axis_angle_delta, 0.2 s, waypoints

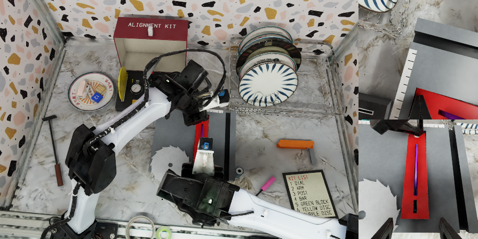R 192 -32 172, 66 -2 -75, -2 -100 0, 57. L 373 -36 134, 13 -49 -86, -97 -25 -1, 0. Camera -7 22 887, 43 2 -90, 8 -100 1

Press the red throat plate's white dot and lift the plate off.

right position: 1.0 0.6 -0.6; rotation: -0.99 0.04 -0.10 0.2; gripper: 5.8
